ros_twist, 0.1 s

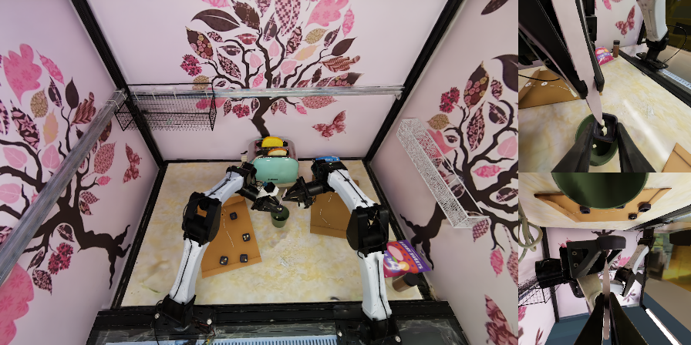R 399 -23 203, -27 93 -24, -96 -28 0, 9. L 392 9 138, -28 -89 -36, -95 31 -1, 31. Camera -85 39 907, 65 5 -76, 8 -100 0

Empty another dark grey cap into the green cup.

right_twist: {linear: {x: -0.011, y: 0.023, z: -0.044}, angular: {x: -0.28, y: -0.10, z: 0.09}}
right_gripper: {position: 0.000}
left_twist: {linear: {x: 0.000, y: 0.000, z: 0.000}, angular: {x: 0.00, y: 0.00, z: 0.00}}
left_gripper: {position: 0.020}
